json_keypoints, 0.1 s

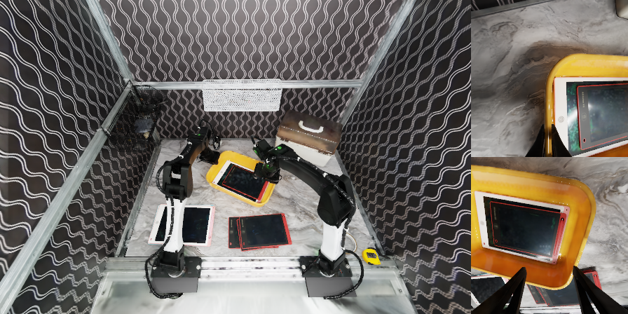R 353 -74 136, 20 8 -98, -28 -95 -13, 70. L 506 173 67, 18 -31 -93, -46 -86 20, 9. Camera -133 59 897, 63 0 -77, 0 -100 -1
{"right": {"points": [329.1, -83.5, 252.8, 365.0, -31.2, 141.5, 340.2, -116.8, 129.6]}, "left": {"points": [484.1, 210.3, 178.5, 499.1, 160.4, 69.4, 512.3, 185.2, 63.7]}}

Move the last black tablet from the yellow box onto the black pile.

{"right": {"points": [364.2, -57.6, 220.4, 409.8, -17.7, 107.4, 373.4, -99.8, 99.7]}, "left": {"points": [484.1, 210.4, 178.6, 501.1, 164.2, 68.6, 510.3, 181.5, 64.6]}}
